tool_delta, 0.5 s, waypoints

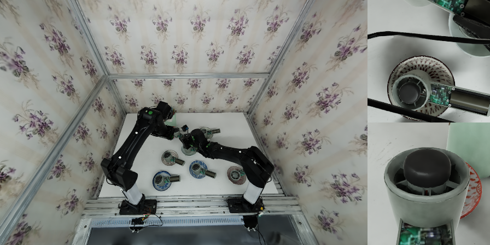R -1 741 500, -60 48 65, 73 -2 69, 36. L -91 627 430, 18 96 23, 94 -9 -33, 59. Camera 896, 0 76 65, 100 -1 0

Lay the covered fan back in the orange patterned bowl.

R503507549492491506464 L500496486501505500501
